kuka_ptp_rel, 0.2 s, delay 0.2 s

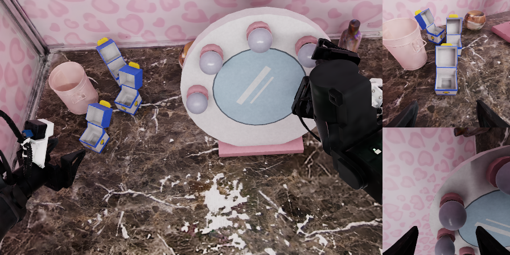R joints 34 88 71 -4 28 115, 437 -106 277, 93 8 -35, -35 24 -90, 75. L joints 36 88 38 5 48 37, 354 404 98, 81 -33 -47, -37 -93 1, 71. Camera 4 1 856, 47 15 -87, 7 -99 -13

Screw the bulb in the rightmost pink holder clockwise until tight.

R: PTP_REL {A1 0.51, A2 -0.91, A3 -0.30, A4 -0.70, A5 0.46, A6 0.23}
R: GRIP(76.2)
L: GRIP(72.2)
